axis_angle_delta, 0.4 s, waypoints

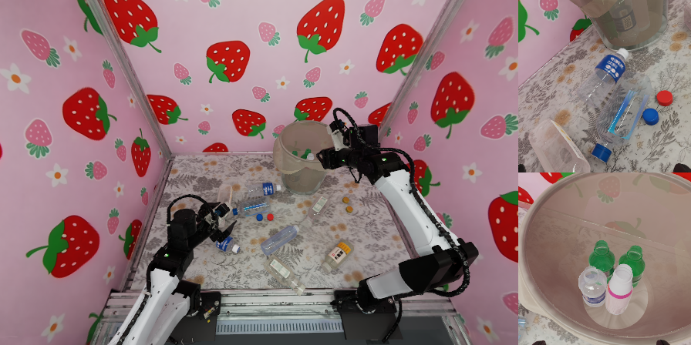R 413 -184 344, 76 28 -59, 35 -94 -1, 65. L 246 184 214, 74 -55 -39, -67 -66 -35, 86. Camera -118 62 883, 64 0 -77, -1 -100 -1

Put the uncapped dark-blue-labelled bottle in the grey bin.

right position: -1.1 -1.2 2.9; rotation: 0.24 -0.88 -0.42 10.7; gripper: 6.6
left position: 0.0 0.0 -0.1; rotation: 0.92 -0.01 -0.40 0.3; gripper: 8.7
